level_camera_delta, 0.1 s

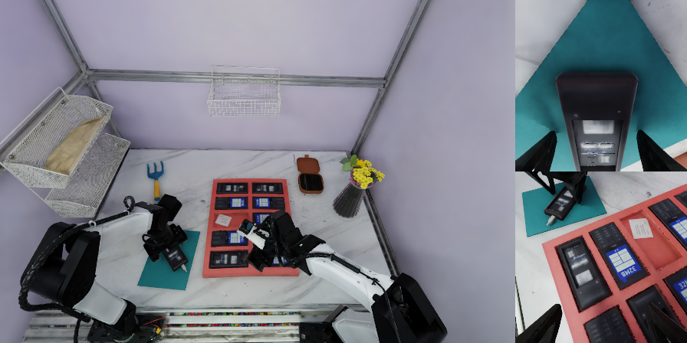R 4 756 324, -64 72 28, 41 1 91, 81. L -281 840 346, 0 100 -1, 75 1 66, 80. Camera 862, 3 76 65, 100 -3 0

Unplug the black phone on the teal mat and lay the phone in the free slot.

R500500500500500500498 L501502499500500500499
